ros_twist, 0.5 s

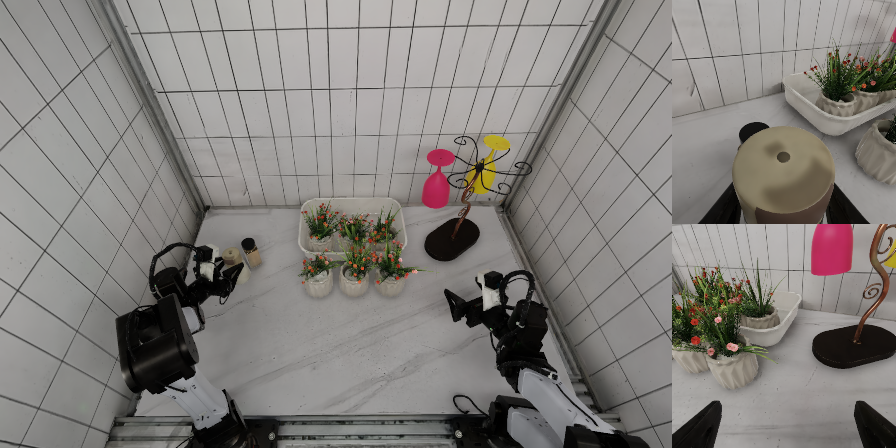R 301 -266 154, 90 38 -22, 37 -93 -5, 93. L 398 356 140, 84 -50 -18, -50 -86 6, 52. Camera -129 53 905, 66 1 -75, 0 -100 -2

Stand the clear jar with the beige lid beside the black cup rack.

right_twist: {linear: {x: -0.035, y: 0.052, z: 0.026}, angular: {x: -0.02, y: 0.01, z: 0.35}}
right_gripper: {position: 0.093}
left_twist: {linear: {x: -0.080, y: -0.080, z: 0.040}, angular: {x: -0.01, y: -0.01, z: -0.33}}
left_gripper: {position: 0.011}
